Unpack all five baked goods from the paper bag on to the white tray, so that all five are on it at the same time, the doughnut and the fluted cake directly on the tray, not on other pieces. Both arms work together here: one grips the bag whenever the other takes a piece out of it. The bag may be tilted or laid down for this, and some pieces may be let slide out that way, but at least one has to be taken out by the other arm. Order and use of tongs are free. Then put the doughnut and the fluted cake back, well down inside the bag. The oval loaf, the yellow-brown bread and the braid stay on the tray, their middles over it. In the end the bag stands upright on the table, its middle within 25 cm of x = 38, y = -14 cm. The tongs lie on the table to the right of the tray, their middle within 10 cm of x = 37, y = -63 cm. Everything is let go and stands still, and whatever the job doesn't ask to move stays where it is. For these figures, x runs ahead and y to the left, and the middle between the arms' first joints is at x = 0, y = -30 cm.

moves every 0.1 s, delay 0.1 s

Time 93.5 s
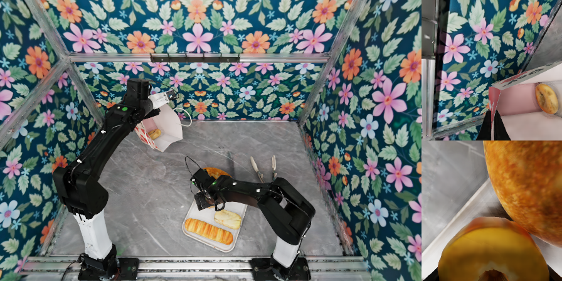C551 R500717345490596527594500535083 L440643420502548587532583454003

R506459493497500497490
R500440497500500501490
R480423517508500512490
R464416535514501521490
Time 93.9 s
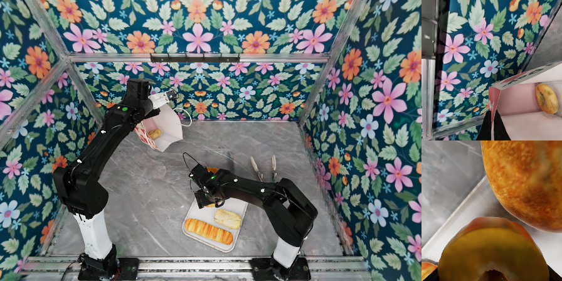C551 R499704345491596526594499535083 L440643420502548587532583454003

R453421550518501528490
R449427559520501531490
R446430563522500532490
R441429565523500533490
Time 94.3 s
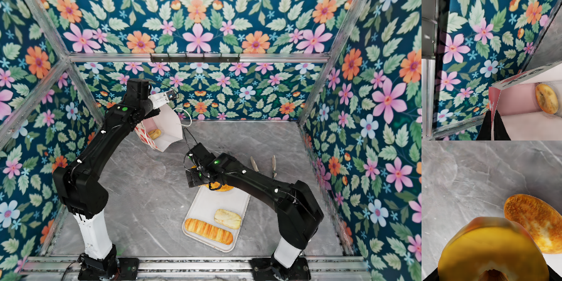C551 R486683361468585542592518534083 L440643420502548587532583454003

R440430566524500533490
R440427566524500534490
R443435565522501531490
R445442564519502528490
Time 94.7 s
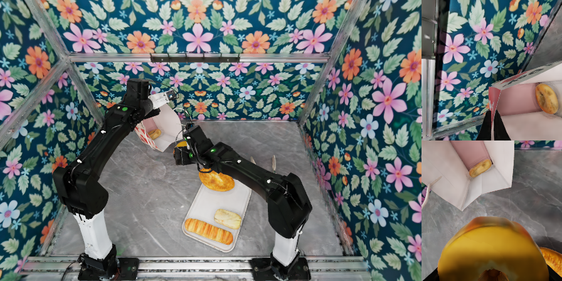C551 R470670379448566555585535539083 L440643420502548587532583454003

R449467557514502521490
R453489550509501514490
R460502542506501510490
R464506537505501508490
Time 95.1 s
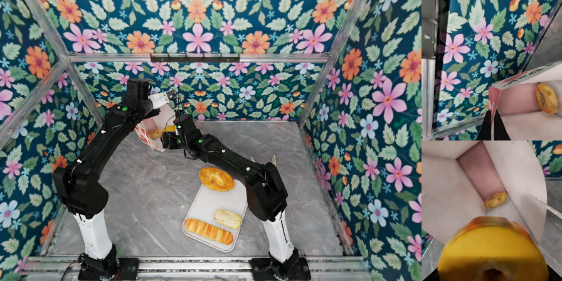C551 R456672395443557559582541540083 L440643420502548587532583454003

R474498527506501508490
R482496520506501507490 L502500500
R490495511504501505490
R493489508504501505490
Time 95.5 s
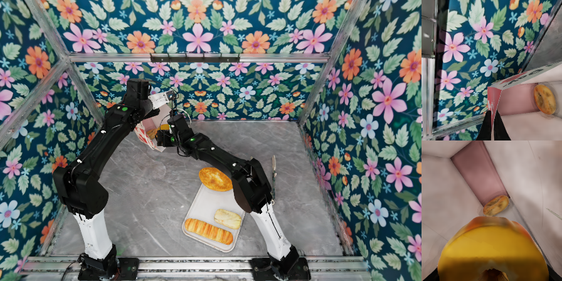C551 R450676401441554560581543541083 L440643420501549587532582453003

R495486506504501505490
R495486506504501505490
R495486506504501505514
R495486506504501505511
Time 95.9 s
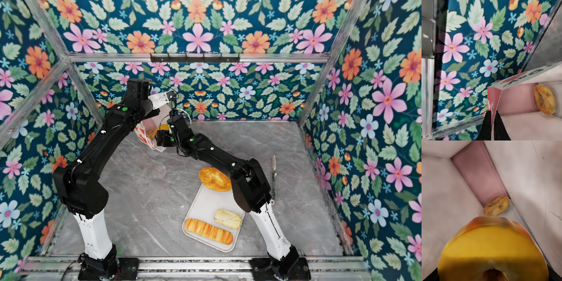C551 R450676401441554560581543541084 L440643420501549587532582453003

R496486505503501505509
R496487504503501504500
R497487504503501503500
R498491503502501502500
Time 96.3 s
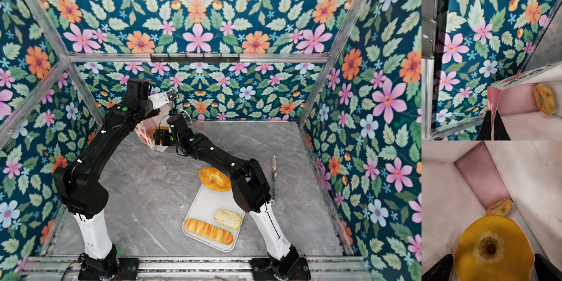C551 R449674402440551562579544541092 L440643420502549587533582453003

R500497501
R501503499
R505500495
R509496491
